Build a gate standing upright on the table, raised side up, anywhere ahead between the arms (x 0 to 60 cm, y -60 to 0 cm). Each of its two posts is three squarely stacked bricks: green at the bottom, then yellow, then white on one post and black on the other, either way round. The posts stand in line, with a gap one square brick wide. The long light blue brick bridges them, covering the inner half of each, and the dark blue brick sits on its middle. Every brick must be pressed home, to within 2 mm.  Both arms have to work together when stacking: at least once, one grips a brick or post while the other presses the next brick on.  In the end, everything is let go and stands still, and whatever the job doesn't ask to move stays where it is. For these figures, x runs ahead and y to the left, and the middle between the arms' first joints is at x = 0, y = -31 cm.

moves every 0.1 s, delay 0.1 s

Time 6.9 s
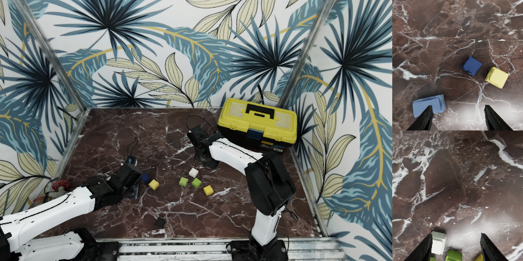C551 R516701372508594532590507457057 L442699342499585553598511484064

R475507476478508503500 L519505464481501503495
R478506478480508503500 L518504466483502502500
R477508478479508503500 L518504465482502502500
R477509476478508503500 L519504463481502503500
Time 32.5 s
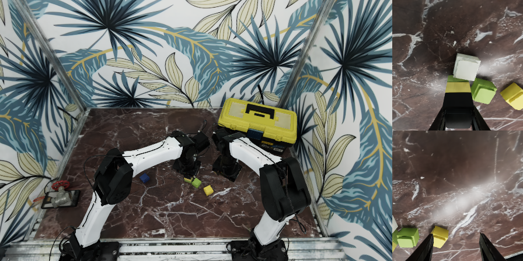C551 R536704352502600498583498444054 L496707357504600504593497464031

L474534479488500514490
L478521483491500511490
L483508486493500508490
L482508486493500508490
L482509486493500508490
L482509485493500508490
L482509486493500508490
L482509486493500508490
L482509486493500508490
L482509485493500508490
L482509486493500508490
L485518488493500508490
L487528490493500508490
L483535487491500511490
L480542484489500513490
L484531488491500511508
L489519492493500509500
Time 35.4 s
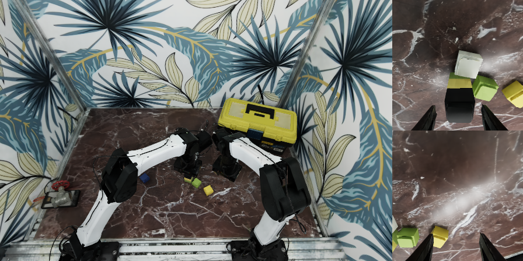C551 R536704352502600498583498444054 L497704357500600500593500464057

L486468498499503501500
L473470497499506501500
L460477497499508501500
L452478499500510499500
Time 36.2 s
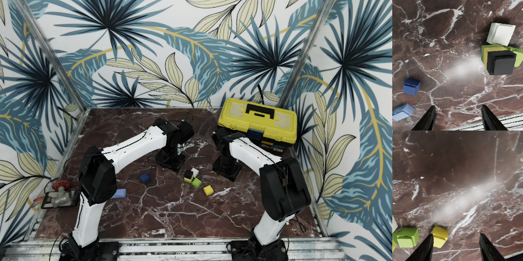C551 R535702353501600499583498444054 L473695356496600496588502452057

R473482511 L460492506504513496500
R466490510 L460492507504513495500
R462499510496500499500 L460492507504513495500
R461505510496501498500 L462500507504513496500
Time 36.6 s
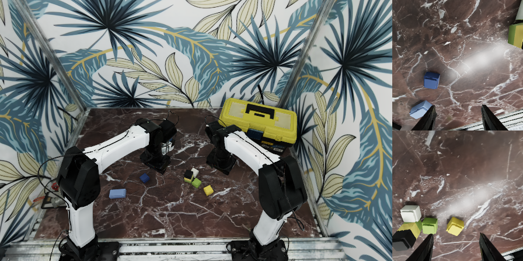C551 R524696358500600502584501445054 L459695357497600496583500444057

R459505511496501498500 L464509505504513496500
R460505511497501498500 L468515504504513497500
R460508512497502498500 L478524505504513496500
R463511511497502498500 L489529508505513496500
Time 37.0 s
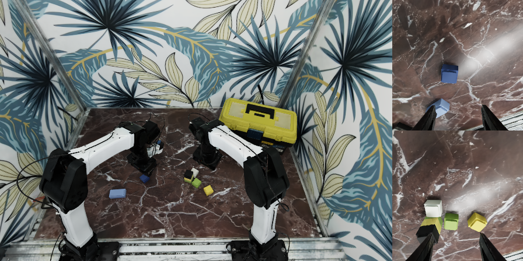C551 R513696363500600502584501446054 L448700356497600494578499438057

R466513509496502498500 L496531509506512496500
R474512506496502498500 L499523510506510496500
R484518501497501498500 L501513510506506496500
R491522498497501498500 L501506510505504497500
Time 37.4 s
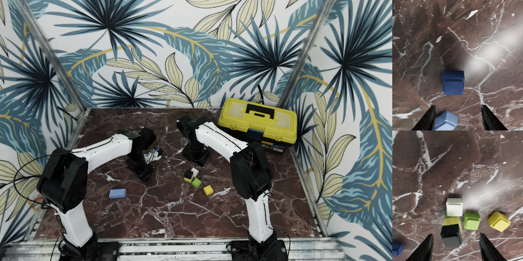C551 R504698366500600501583501445054 L447708357498600497572499430057

R493525498497501498500 L501503507503502498500
R493528498497500498500 L500502504
R493528498497500498500 L499502502
R494526497497500498500 L499502502
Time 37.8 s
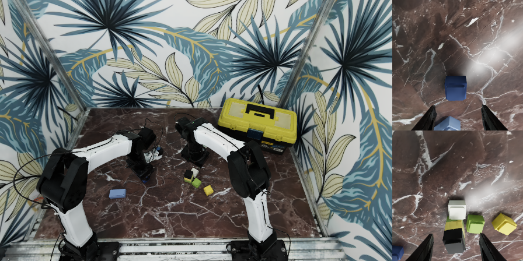C551 R504702366500600501583501444054 L447709358499600498571499429057

R494524497497500498500 L499502502
R494524497497500498500
R494524497497499498500
R494522496497499498500
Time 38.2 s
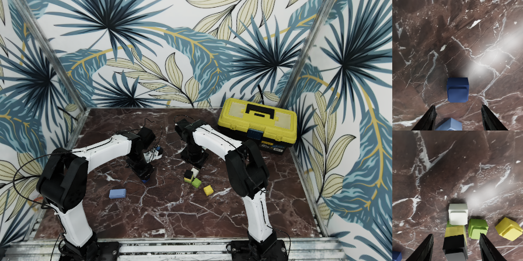C551 R503704367500600501583501444054 L447709358500600499571499429057

R495519496497499498500
R496517496497499498500
R496516495497499498500
R497516495497499498500
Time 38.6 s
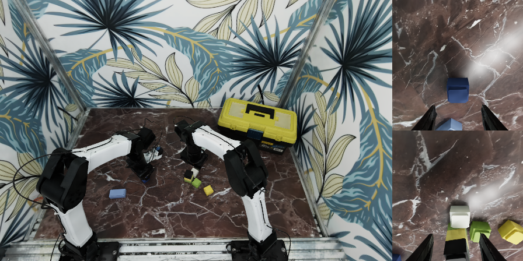C551 R503706367500600501583501444054 L447709358500600499571499429057

R497516495497499498500
R498513495497500498500
R498507497
R499502499
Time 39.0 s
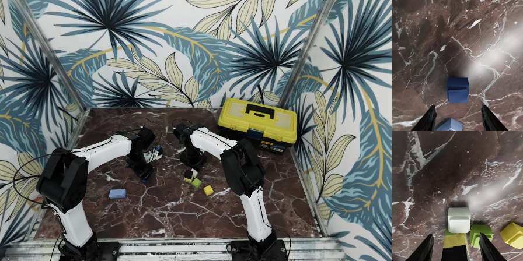C551 R502709366502600498583498445054 L447709358500600499571499429057

hold
hold
hold
R501504500 L499506499
R501509500500499500500 L499511499
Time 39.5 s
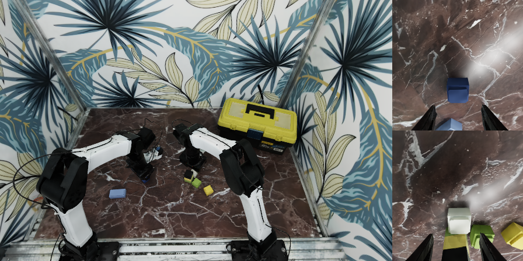C551 R502710366502600499583498444054 L447709358500600499571499429057

R501508500 L499510500
R501510501 L501511502
R500510502 L501511503
R501512501 L501513502
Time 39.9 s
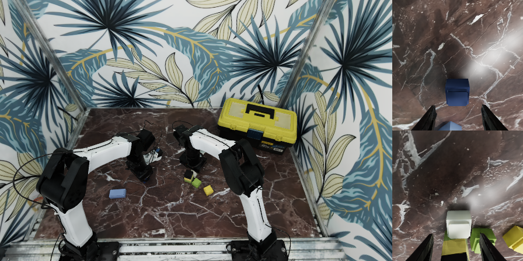C551 R502712366502600499583498444054 L446712358500600499571499429057

R501512501 L501514502
R501510501 L501511503
R500509502 L501511502
R500509502 L501511502
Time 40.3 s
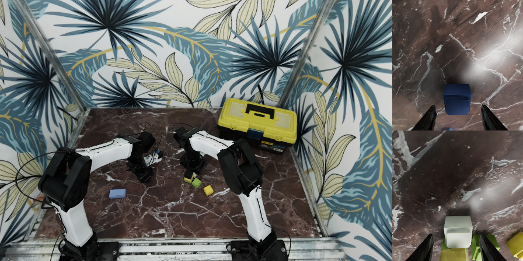C551 R502715366502600499583498444054 L446715358500600499571499429057

R501508501 L501510502
R501506501500499500486 L501508502500500500484
R501504501500499500486 L501506502500500500484
R501503501500499500492 L501504501500500500490
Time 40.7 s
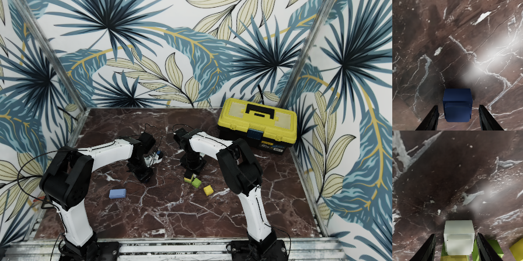C551 R502716366501600499583498444041 L446716358500600499571499429042

R501502501 L501504501
R502502500 L500504500
R502502500 L500504500
R502501500 L500502500
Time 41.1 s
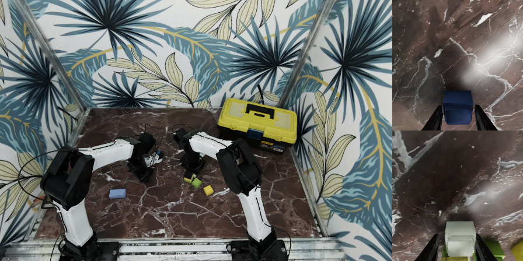C551 R502717366501600499583498445041 L446717358500600499571499429041

hold
hold
hold
R500500500500500500460 L500500500500500500460
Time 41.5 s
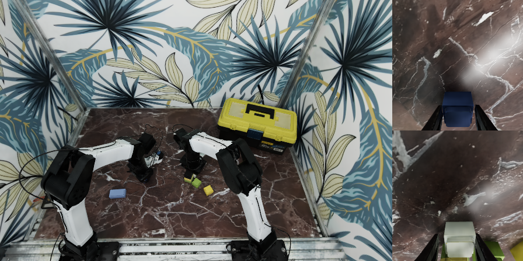C551 R502717366501600499584498445036 L446717358500600499571499429036

R500500500500500500460 L500500500500500500460
R500500500500500500470 L500500500500500500470
R500500500500500500470 L500500500500500500470
R500500500500500500470 L500500500500500500470
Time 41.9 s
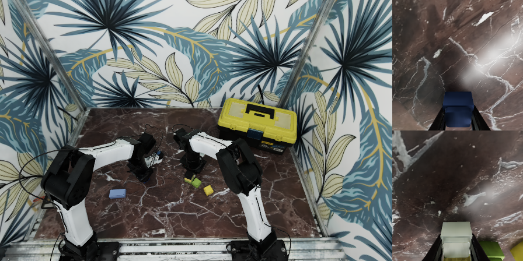C551 R502716365502600498584497446030 L446717358499600498570499429031

R500485500 L500485500500502500490
R500469500 L500470500500504500490
R500455500 L495464496501509500490
R499444502 L490462495502513499490
R500440501 L485464490502516499490
R509442489501506501490 L478473485501520499490
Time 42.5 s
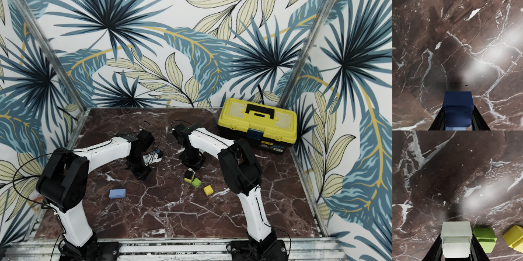C551 R502707367503600497584496445030 L443708357500600500562500422031

R517444478501512501490 L474482480500523500490
R518452475501514501490 L476489479499520501490
R522465469501517501490 L478491480499520500490
R525479465501519501490 L478491482500521500490
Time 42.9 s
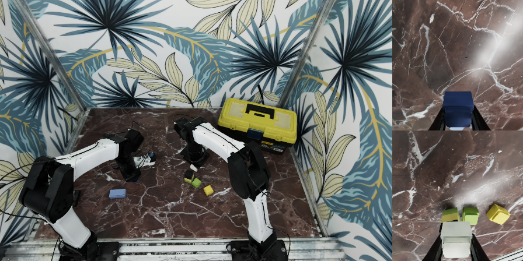C551 R507696359503600497577496436030 L435706352499600498547499412031

R525487464501519500490 L478492483501520500490
R520494470503520502490 L477492482501522499490
R515500477505520503490 L478493483501522499490
R513505479505520503490 L479495484501521499490
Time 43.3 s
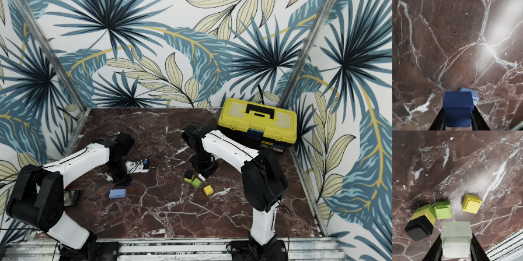C551 R516698347505600493565492424030 L427706346499600498531498405031

R506500489506515504490 L487495489501516499490
R499501498507512504490 L492497491501514499490
R496503503507511504490 L494499493502512499490
R496506502505510504490 L493501493502510499490
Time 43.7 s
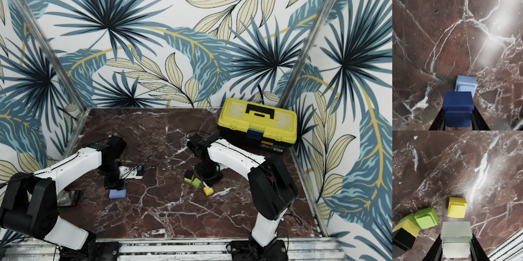C551 R518702344504600494556493418030 L424707344499600497520497402031

R497505502505509503490 L494500495502509499490
R496502503505507503490 L496498498503508499490
R496501503504507503490 L497498499503507499490
R497501502504506503490 L497498499503506499490
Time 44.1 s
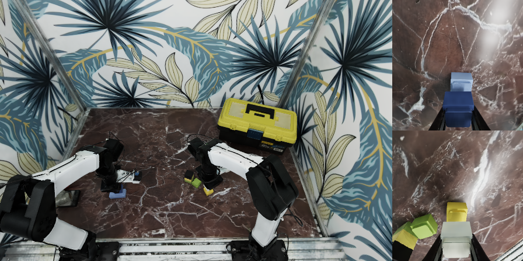C551 R518706344503600496551495414030 L422708342499600497512497401031

R497501501503506502490 L496498499503505499490
R498502500503505502490 L496498498502505499490
R497500501503505502490 L498497499502504499490
R498498501503504502490 L499496500503503499490
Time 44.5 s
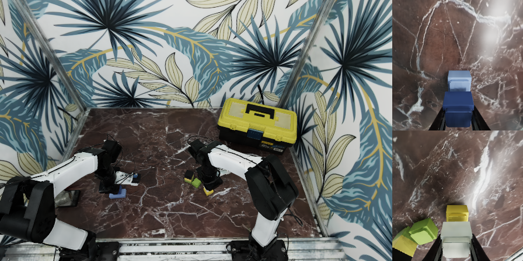C551 R518709344503600496547495412030 L421709341499600497508497400031

R497495502503503502490 L500495500503502499490
R497494502502502502490 L500495500
R498494501 L501495500
R498494500 L501495500
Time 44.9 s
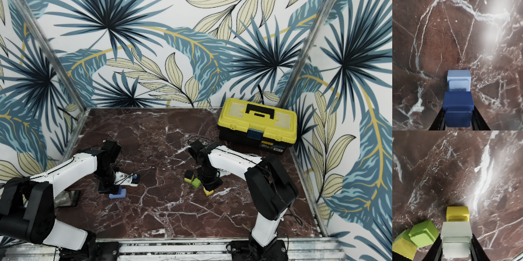C551 R518709344502600497547496412030 L421709341499600498507498400031

R498494500 L501496500
R498494501 L501497499
R498494500
R499496500
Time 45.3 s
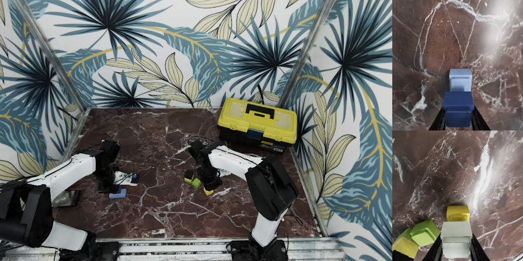C551 R518708344502600498545497411030 L421708342500600500507500400031

R499497500
hold
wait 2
R502504499 L498504498
R504507499500498500490 L496506497
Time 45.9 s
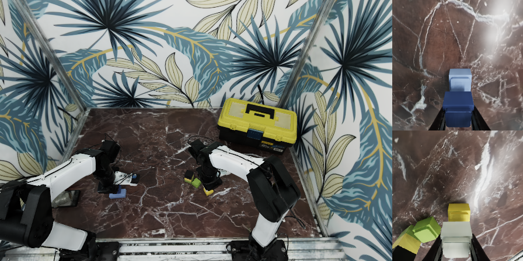C551 R517708344501600498545498411030 L420708341500600499507499400031

R504508498 L496507498
R503509499 L498506502
R502507502 L499505505
R501506503 L500505505
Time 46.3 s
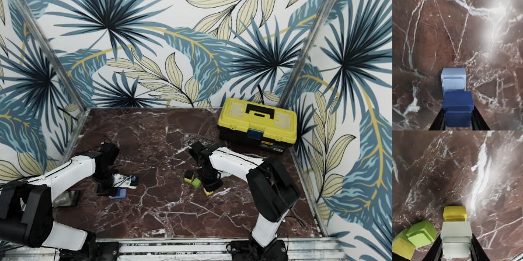C551 R518709343501600498546498411030 L420710340500600498507498400031

R501507502 L500505505
R502507500 L500505503500499500490
R503507499499499499490 L500504502
R503507499 L499505500
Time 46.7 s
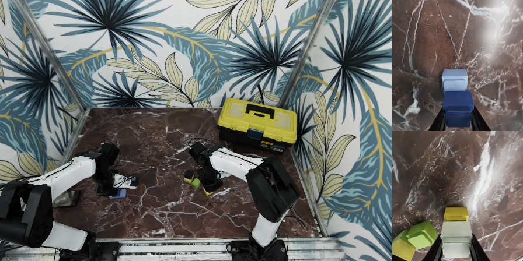C551 R518710343501600498546498411030 L420711340500600498507498400031

R503507499 L499506499498499500490
R503507499 L499506500
R503507499 L499504501
R503506500 L499504502
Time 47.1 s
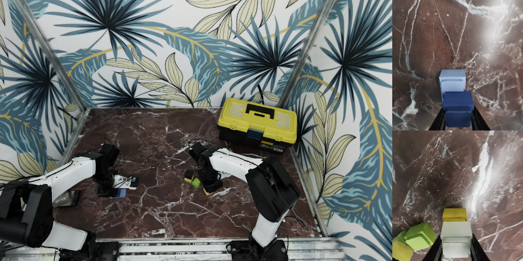C551 R518711343501600498546498411030 L419711339500600498507498400031

R503505500 L500504502
R502505500 L500504502
R501504500 L500504502
R501503500 L500503502
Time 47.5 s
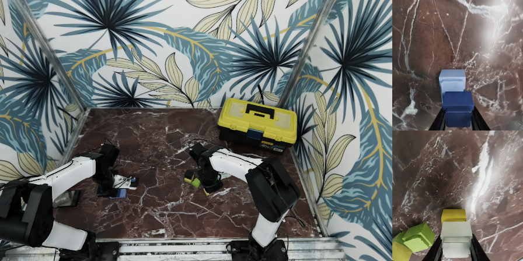C551 R518711343501600498547498412030 L419711339499600497507497400031

R501503500 L500503502
R501503500 L500503502
R501503500 L500503502
R501503500 L500503502
R501503500 L500503502
R501503500 L500503502
R499502507502500500490 L502502511504498499490
R498501515506500501490 L503501520509497498490
R498501515506500501490 L503501522509497498490
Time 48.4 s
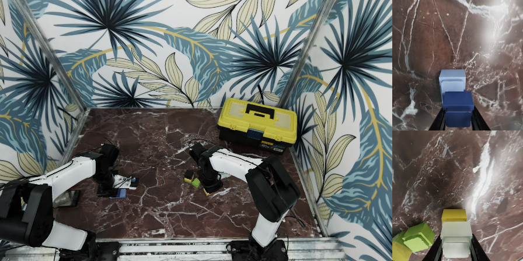C551 R518711343501600498548498412030 L419711340500600499507499400031

R498501515506500501490 L504501521509497498490
R498501515506501501490 L503500517507497499490
R497500516507501501490 L503500512505498499490
R497500515506501501490 L502500510504498499490
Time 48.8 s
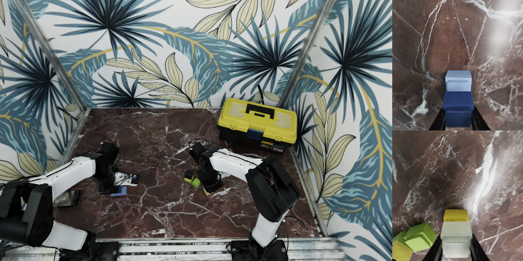C551 R518711344500600499548499412030 L420711344501600505509505400031

R498500514506501501490 L502500508503499499490
R501503505502501499490 L499503496498499501490
R503505497498501498490 L498505487494499501490
R505507492496501497490 L497506481491499502490
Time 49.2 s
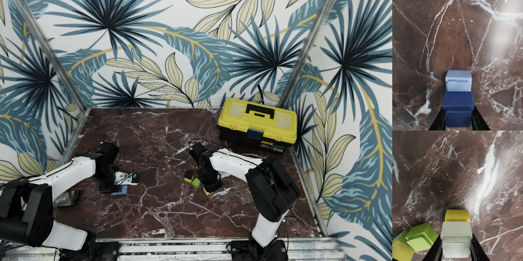C551 R518711344500600499548499412030 L420711344501600505509505401031

R506509491495501496490 L496507480491499502490
R507512490495501496490 L496509480491499502490
R507514489494501496490 L496511480491499502490
R508517487493500495490 L496512479490499502490
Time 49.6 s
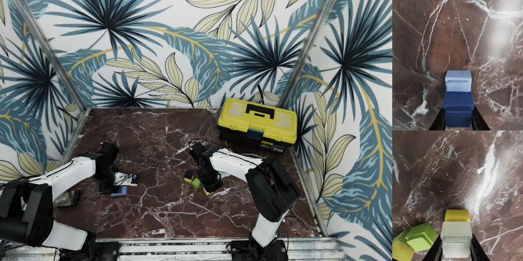C551 R518711344500600499548499412030 L420712343501600504509504400031

R508517487493501495490 L496512480490499502490
R508516487493501495490 L496511480490499502490
R506511491495501496490 L497506484493499502490
R503506495498501498490 L498500489496499501490
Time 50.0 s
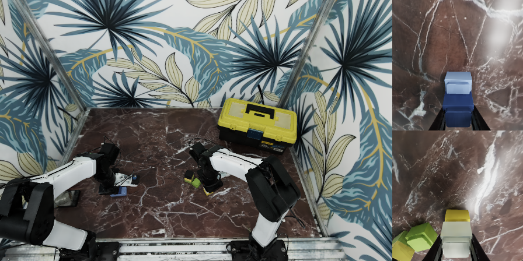C551 R518711344500600499548499412030 L420712343501600503509503400031

R503506495497501498490 L498500489496499501490
R503506495497501498490 L498500489495499501490
R503506495497501498490 L498500490496499501490
R503506495497501498490 L499500492497499501490
R503506495497501498490 L499500494
